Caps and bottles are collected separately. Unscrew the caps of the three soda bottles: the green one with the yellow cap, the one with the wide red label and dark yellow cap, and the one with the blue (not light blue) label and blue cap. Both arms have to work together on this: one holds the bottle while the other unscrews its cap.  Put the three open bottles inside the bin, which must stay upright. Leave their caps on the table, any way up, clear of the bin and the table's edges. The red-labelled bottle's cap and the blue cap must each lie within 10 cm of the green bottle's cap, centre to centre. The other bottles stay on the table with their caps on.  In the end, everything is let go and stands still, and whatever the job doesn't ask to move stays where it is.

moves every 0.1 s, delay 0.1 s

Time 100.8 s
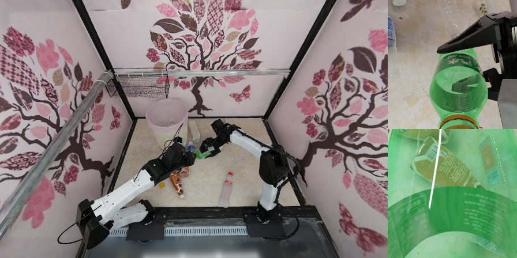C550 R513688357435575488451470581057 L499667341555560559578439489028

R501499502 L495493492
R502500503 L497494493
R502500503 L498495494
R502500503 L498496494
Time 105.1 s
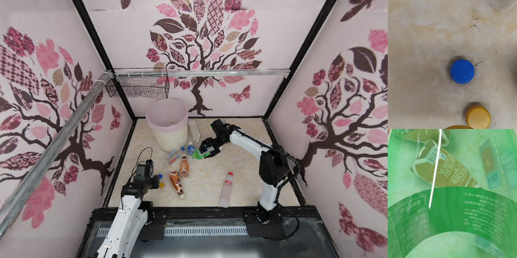C550 R512688357435575488450470581057 L441706324504588548600494503028

L480539490491496505490
L487537492493498503490
L495534496496501502490
L497531497497501502490
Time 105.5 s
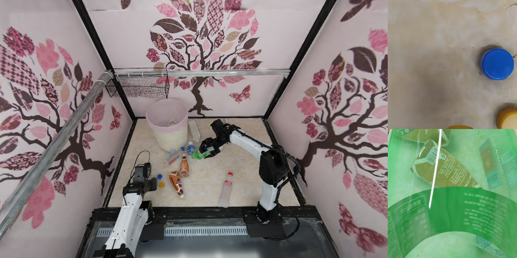C550 R512688357435575488450470581057 L436715322498591542600498507028

L499526496
L499517497
L499513496
L499512494498499500515
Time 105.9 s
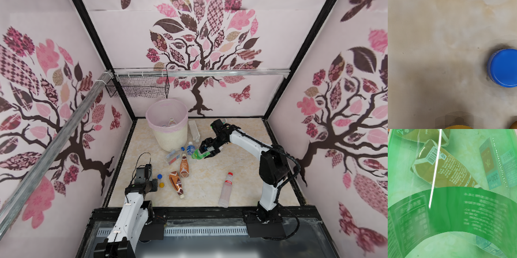C550 R512688357435575488450470581057 L435719323498590543600499506028

L500513492496499500515
L500513491496499500511
L500513491496499500500
L500511491496499500500
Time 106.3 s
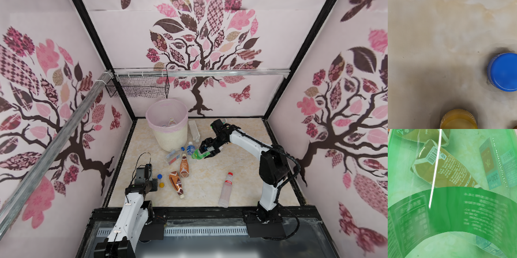C550 R512688357435575488450470581057 L435720323498590543600499506042

L499507494
L500498495
L500492494
L505481493501503500506
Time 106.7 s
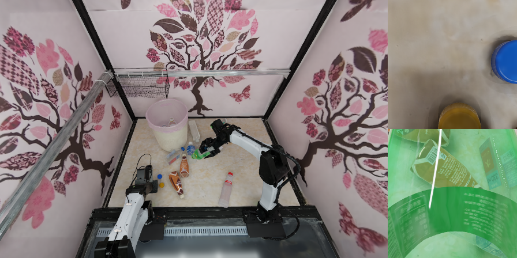C550 R512688357435575488450470581057 L435722321498591541600499506042

L509472492503506500506
L517465497506511500510
L523465499508516500506
L528467501509519500500
